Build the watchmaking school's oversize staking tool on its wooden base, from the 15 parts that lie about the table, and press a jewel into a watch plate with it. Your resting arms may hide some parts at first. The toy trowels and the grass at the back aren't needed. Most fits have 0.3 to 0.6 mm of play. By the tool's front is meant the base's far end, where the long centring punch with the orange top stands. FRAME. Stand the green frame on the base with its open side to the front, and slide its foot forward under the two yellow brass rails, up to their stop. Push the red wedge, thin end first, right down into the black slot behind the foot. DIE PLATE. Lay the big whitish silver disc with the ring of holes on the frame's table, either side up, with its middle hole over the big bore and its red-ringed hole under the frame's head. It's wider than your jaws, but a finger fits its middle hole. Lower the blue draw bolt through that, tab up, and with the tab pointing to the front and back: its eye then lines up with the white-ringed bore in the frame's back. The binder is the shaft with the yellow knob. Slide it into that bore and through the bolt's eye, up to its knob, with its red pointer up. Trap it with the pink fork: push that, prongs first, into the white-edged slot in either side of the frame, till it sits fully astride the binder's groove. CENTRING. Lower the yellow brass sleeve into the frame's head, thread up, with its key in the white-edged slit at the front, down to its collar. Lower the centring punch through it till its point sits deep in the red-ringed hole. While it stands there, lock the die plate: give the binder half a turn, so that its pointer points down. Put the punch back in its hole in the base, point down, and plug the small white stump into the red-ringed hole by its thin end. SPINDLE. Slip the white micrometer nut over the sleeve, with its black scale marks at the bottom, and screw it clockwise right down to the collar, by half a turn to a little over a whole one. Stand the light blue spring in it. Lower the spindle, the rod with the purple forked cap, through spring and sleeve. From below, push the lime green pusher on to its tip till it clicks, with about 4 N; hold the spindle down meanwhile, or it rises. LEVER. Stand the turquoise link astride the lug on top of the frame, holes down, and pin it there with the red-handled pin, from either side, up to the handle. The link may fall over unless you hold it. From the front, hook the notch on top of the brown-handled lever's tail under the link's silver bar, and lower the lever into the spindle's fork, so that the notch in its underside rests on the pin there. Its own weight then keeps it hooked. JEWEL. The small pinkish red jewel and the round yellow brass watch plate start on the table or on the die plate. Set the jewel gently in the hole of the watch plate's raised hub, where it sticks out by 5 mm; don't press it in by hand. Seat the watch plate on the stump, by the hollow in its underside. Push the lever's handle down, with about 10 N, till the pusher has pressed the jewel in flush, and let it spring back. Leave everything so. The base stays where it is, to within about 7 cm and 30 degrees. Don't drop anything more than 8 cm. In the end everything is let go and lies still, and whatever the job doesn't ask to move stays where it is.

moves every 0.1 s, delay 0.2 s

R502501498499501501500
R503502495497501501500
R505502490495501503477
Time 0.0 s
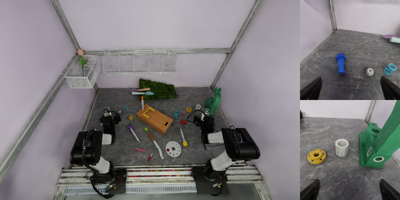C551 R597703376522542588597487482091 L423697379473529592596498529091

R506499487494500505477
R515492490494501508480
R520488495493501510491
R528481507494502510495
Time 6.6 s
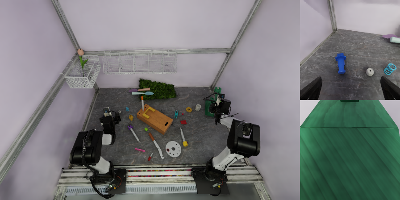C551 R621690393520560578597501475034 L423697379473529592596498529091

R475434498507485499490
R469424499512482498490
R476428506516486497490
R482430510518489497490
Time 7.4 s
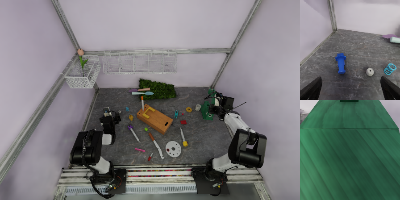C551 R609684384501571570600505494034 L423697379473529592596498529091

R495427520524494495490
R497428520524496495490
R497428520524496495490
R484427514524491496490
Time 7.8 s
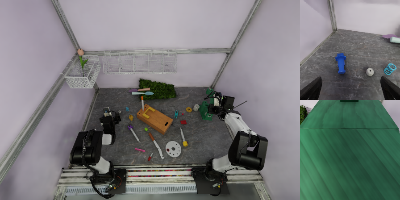C551 R608682384499570571600505496034 L423697379473529592596498529091

R471433506522487497490
R463449499517485498490
R459467494511484499490
R459482489506485500490
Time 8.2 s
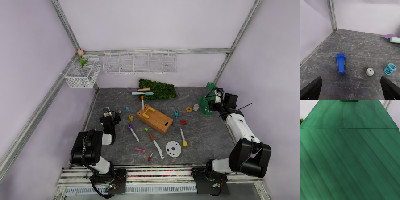C551 R601666384493558581600502506034 L423697379473529592596498529091

R462490486504486500490
R462493483503486500490
R461495482503486500490
R462498482502486500490
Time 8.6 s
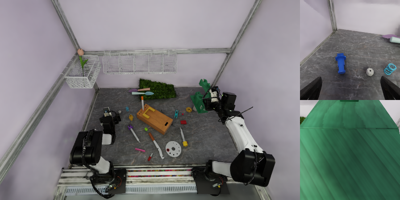C551 R589660380480555581597502522034 L423697379473529592596498529091

R461499482502486500490
R460499482502485500490
R462499484502486500490
R461498484502486501490
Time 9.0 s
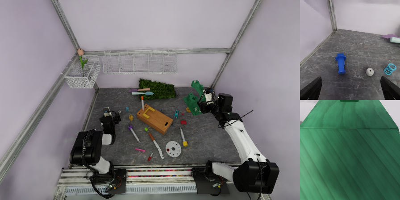C551 R576658374468555578593501537034 L423697379473529592596498529091

R461497484502486501490
R462497484502486501490
R461495484502485501490
R460493485503485502490
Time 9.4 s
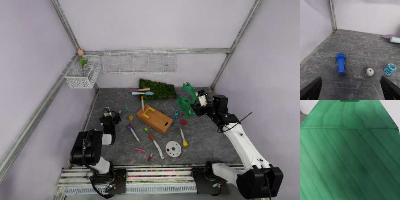C551 R562656367455555571585501553034 L423697378473529592596498529091

R460491486504485502490
R458488487506484503490
R457485488508483503490
R459484489509483504490
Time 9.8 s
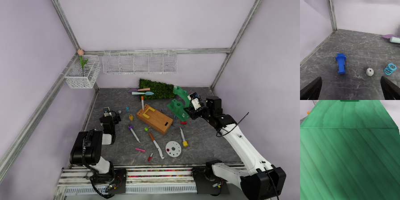C551 R551657361446556563577502564034 L423697378473529592596498529091

R461494491509482504490
R462503494510481505490
R469507498509484505490
R475520501507488504490
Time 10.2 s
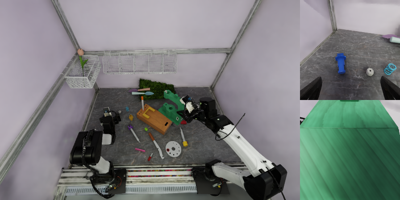C551 R540656355434553554564501577034 L423697378473529592596498529091

R481527503505491503490
R486525506504494502490
R490523506504496502490
R492517507504497503490
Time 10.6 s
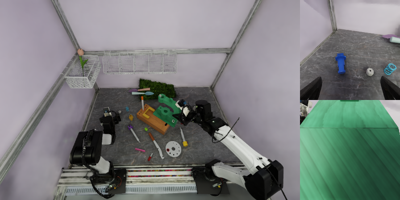C551 R535663353429552548556500583034 L423697378473530592596498529091

R493514506505498504490
R493512506504498504490
R494511505503498503490
R494511504502498503490
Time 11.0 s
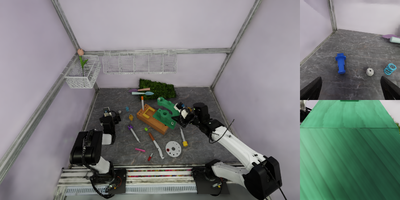C551 R535669353429553547556500583034 L423697378473530592596498529091

R495512503502498503490
R495513502501498502490
R495514501
R495512502
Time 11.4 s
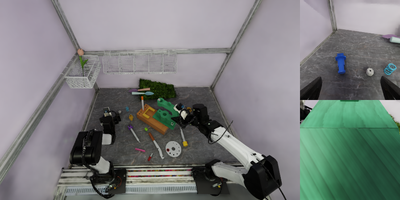C551 R535671353429553547556500583034 L423697378473530592596498529091

R495509502501498502490
R495507503501498502490
R495506503502498503490
R495505503502498503490
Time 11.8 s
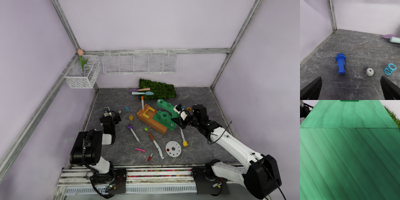C551 R535672353430554547556501583034 L423697378473530592596498529091

R495505503502498503490
R495504503502498502490
R496501502
R497497502502499502490
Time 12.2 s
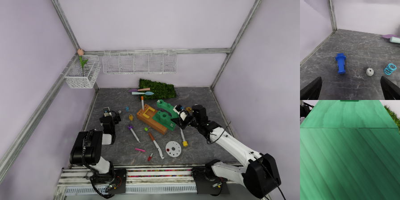C551 R534674353429553546555501584034 L423697378473530592596498529091

R498495502
R499496501
hold
hold
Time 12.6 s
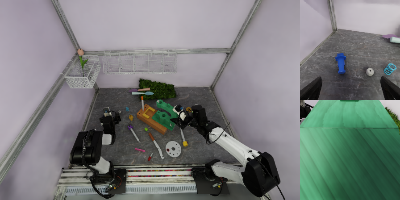C551 R534673354427551546554501584034 L423697378473530592596498529091

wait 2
R501502500
R501503500
R500505500
R500508500500501498490
R500511500
R499513501
R499511502
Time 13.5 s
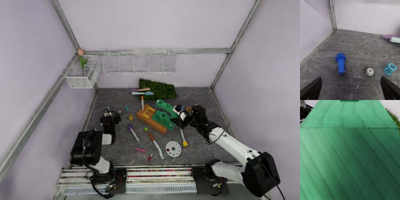C551 R533674353427551546553501585034 L423697378473530592596498529091

R499509504
R498506505500502499490
R497505506
R497505506
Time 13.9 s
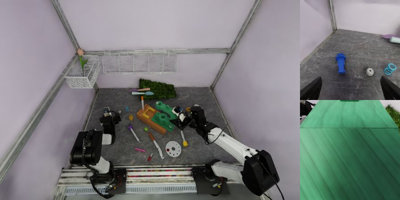C551 R533677353427552544553501585034 L423697378473530592596498529091

R498504506
R499502506501503499490
R500502505501503499490
R500501504501503499490
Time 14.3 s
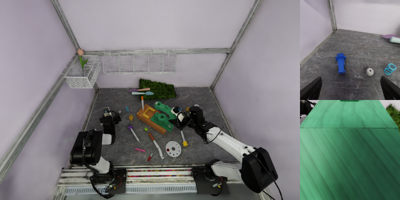C551 R532678354427552544552501585034 L423697378473530592596498529091

R501501504501503499490
R501501504
R501502504
R501502503
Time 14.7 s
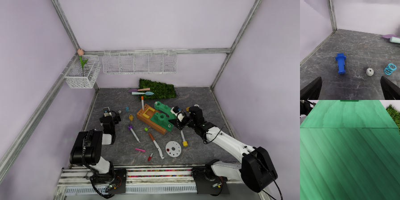C551 R531678354427552545553500585034 L423697378473530592596498529091

R501501502
hold
hold
hold
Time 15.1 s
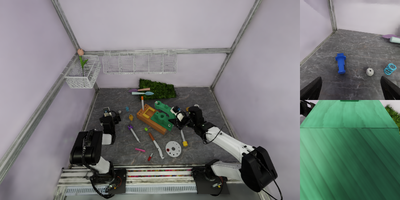C551 R531678355429552547555500584034 L423697378473530592596498529091

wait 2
R500501500
R499501500
R497501501
R496501503
R494501504
R494501505
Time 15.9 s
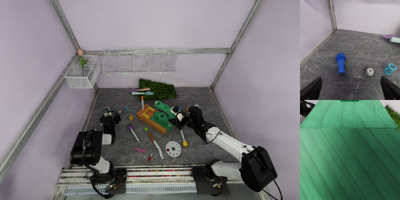C551 R531678355428552547554499584034 L423697378473530592596498529091

R493501506
R492501507
R494502506
R494502507
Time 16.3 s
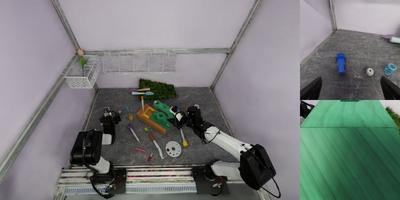C551 R529678356428551547554499584034 L423697378473530592596498529091

R494503507
R494503507
R493503507
R493504507
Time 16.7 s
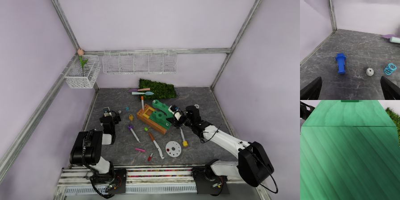C551 R527678358428550547554499584034 L423697378473530592596498529091

R493504506
R492505506
R493505505498500498490
R494505504
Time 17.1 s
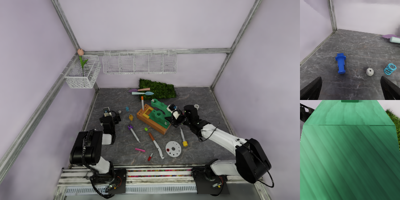C551 R525678360427550548554499584034 L423697378473530592596498529091

R494505505
R493506506498500498490
R492505506498500498490
R492505506497501498490
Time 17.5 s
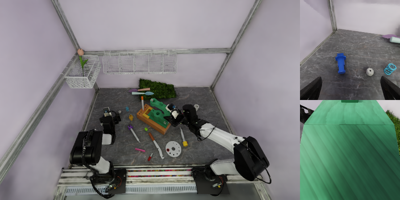C551 R523678361427549548554499584034 L423697378473530592596498529091

R492505506497501497490
R492505506497500497490
R493506505497500497490
R500500500500500500490
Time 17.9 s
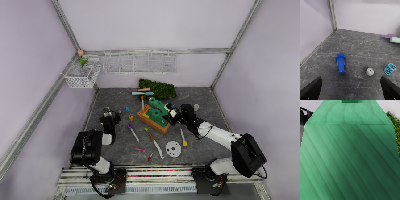C551 R521678363427548548555499584034 L423697378473530592596498529091

R500500500
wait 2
R500500499500500500527
R500500499500500500527
R501501499500500500524
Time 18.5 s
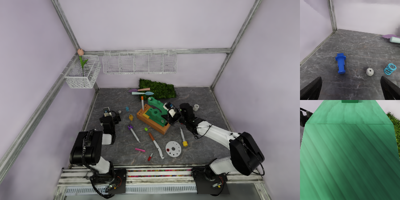C551 R520678363427548548554499584036 L423697378473530592596498529091

R505518494492501495500
R507530492488501492500
R508533492487501492500
R507532492487501492500
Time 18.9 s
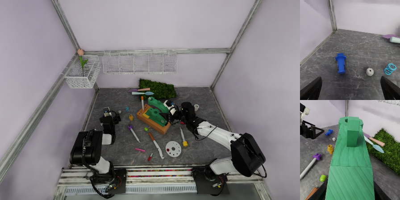C551 R518670365423537552554493584060 L423697378473530592596498529091

R507530492488501493500
R506527493490501493500
R506522495491501494500
R505517496493501496500
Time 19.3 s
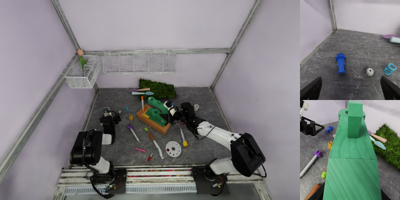C551 R519674364425543550554497584060 L423697378473530592596498529091

R503511497496501497500
R502505499
R501502500
hold
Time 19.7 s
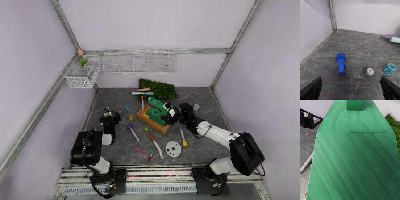C551 R520678363427548548554499584060 L423697378473530592596498529091

hold
hold
R503500499 L497503494497497500500
R507501497 L494505488495494499500
R513501491500499500500 L492504476492490499500
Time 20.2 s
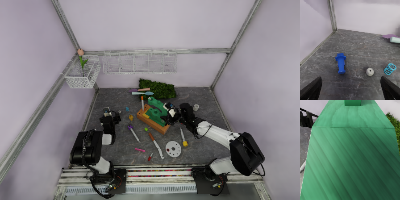C551 R520678363427548549555499584060 L423697378473530592596498529091

R518502485 L491501466491487498500
R524500478499497500500 L491498459491485498500
R526499475499497500500 L489501457490484498500
R527502474496500501500 L489503457490485498500
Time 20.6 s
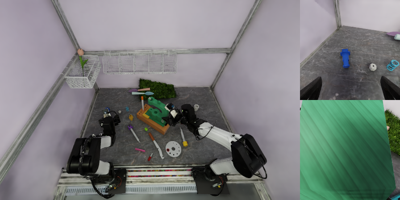C551 R525679361428549549556500583060 L422695372466534588593499537091

R528506474493503502500 L489504458489486498500
R524509481488509503500 L492500466493489498500
R522510488485514504500 L496496475496492498500
R518511492482517505500 L497500484497495499500
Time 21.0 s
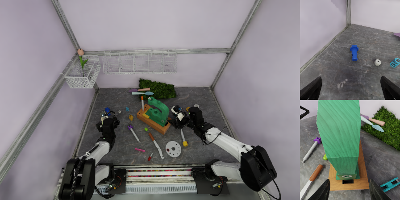C551 R534679355430550551561505579060 L420690361457538582588498547091

R519513493480519506500 L497503490497496499500
R520513494479520506500 L497504494498497500500
R520511494480521506500 L497502496499497500500
R520509495480521506500 L497500497
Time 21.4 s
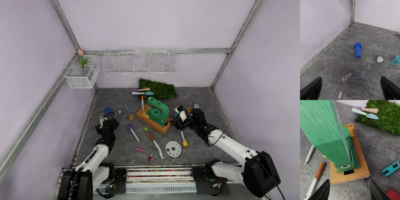C551 R538681355435556552571520567060 L420690358456540580587499549091

R519506495481521507500 L498500497
R518503497482521507500 L498500498
R517499498483521507500 L499499498
R517497499483521507500
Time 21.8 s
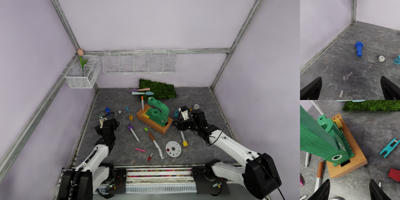C551 R543685354444565552583537543060 L420691358454541579586499550091

R517498498483521507500
R517501497483521506500
R517503496482521506500
R517504497482521506500
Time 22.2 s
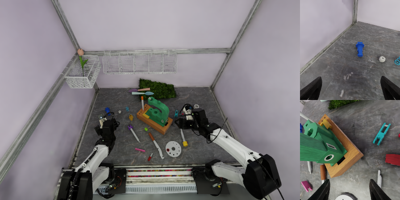C551 R547685354450570551586548519060 L419690358454540579586499551091

R518504498482521506500
R517505499482520506500
R516506499482520506500
R514507501482520506500
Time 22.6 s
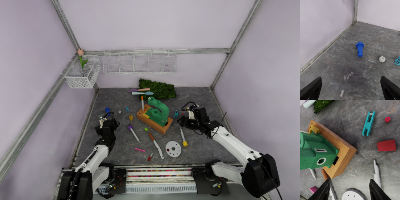C551 R552686355455576548585553496060 L419690358454540579586499551091

R513507502482520506500
R512508504482520506500
R512509505482520506500
R511510505482520506500
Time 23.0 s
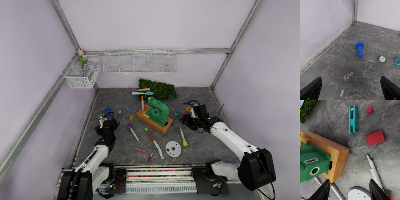C551 R556689358461582542577554466060 L419690358454540579586499551091

R511511505482520506500
R510511505481520507500
R509511505481520507500
R508511504481519507500
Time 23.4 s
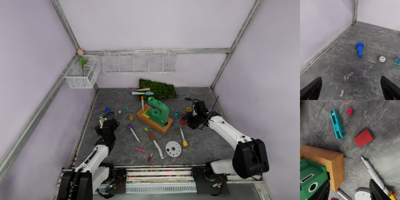C551 R560693361465587535567550445060 L419690358454540579586499551091

R508511503481519507500
R508511503480519508500
R508511503480519508500
R507512502480519508500
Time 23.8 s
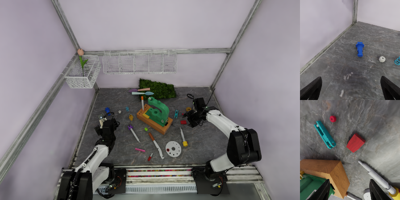C551 R563697365466590527551542425060 L419690358454540579586499551091

R506512500479519507500
R506511500479519507500
R507510500479520507500
R507510499480519507500
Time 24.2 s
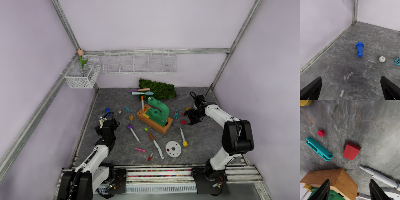C551 R567702370465592518533530410060 L419690358454540579586499551091

R506509498481517507500
R504507496483514506500
R502506495486510505500
R502505494488508504500
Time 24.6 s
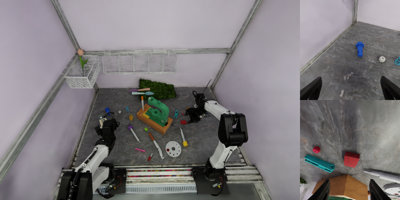C551 R570706373462592510513516402060 L419690358454540579586499551091

R502504495489507504500
R502503494490506503500
R502503495492504502500
R502503495493503502500
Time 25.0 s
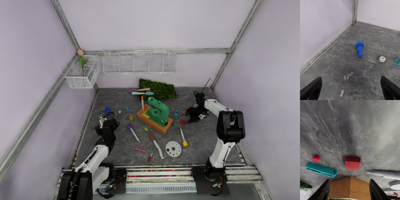C551 R571707375461592507507511401060 L419690358454540579586499551091

R501502494494502502500
R501501493494501502500
R500500492495501502500
R500500492495501502500
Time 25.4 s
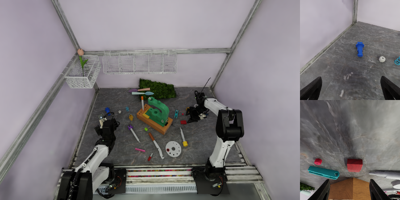C551 R571708376461592507505509401060 L419690358454540579586499551091

R500501492495501501500
R500501491495500501500
R500501492496500501500
R500501494497500501500
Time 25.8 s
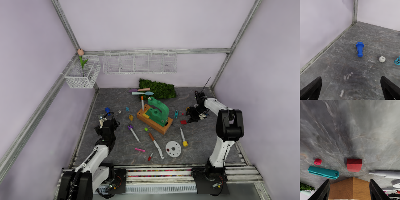C551 R571708375460592505504508400060 L419690358454540579586499551091

R500500497
hold
hold
hold
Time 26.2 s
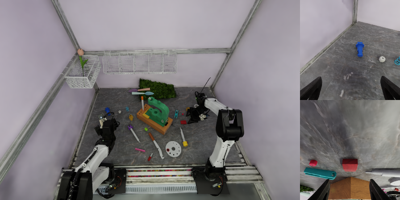C551 R571708373459591503504505400060 L419690358454540579586499551091

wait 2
R497503504502499500500
R495506507503498500500
R492512508503498499500
R492516508504498499500
R491516506503497499500
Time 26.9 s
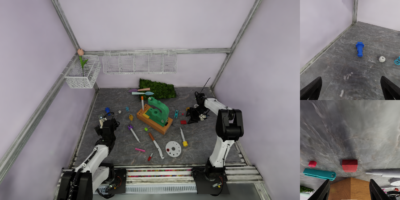C551 R571710374459591503504505400060 L419690358454540579586499551091

R493516503502498499500
R495516499
R496516497
R496515496
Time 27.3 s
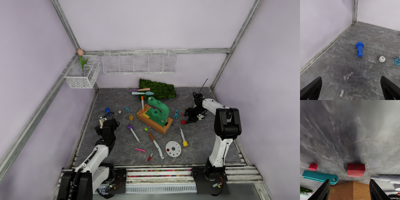C551 R569713376459591504506507400060 L419690358454540579586499551091

R496512497
R497512496499500499500
R497512494498500499500
R498511494
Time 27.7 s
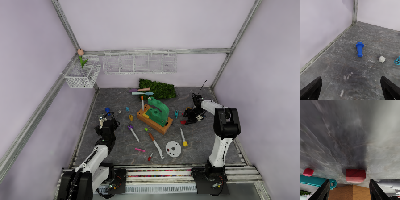C551 R568715376459591504507508401060 L419690358454540579586499551091

R498509494
R498507495
R498506495
R498506495
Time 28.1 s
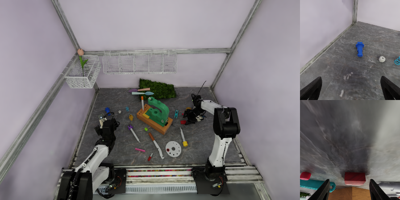C551 R568716375459591503507507400060 L419690358454540579586499551091

R499505496
R500503499
hold
hold
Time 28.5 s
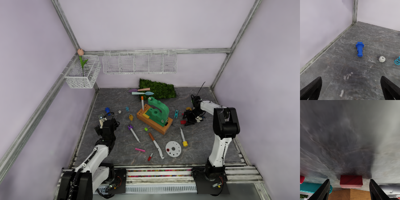C551 R567718374459591502507505400060 L419690358454540579586499551091

hold
R500500499499500500460
R500499500499499500460
R500499499499499500460
